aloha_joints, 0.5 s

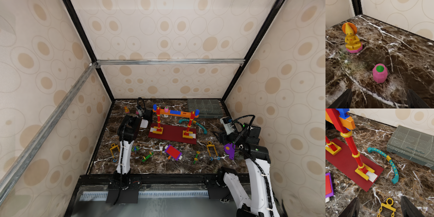R joints -13 40 51 -52 -31 -26, 227 -275 261, 75 35 -57, 42 -91 0, 53. L joints -16 130 72 21 -48 -30, 535 266 41, 73 54 -41, 60 -80 1, 71. Camera -126 71 897, 65 -2 -76, -2 -100 0
[-0.282, 2.260, 1.258, 0.361, -0.832, -0.524, 0.78, -0.234, 0.706, 0.884, -0.908, -0.545, -0.447, 0.58]

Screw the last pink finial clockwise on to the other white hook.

[-0.210, 2.323, 1.254, 0.542, -0.673, -0.378, 0.79, -0.234, 0.706, 0.884, -0.908, -0.545, -0.447, 0.59]
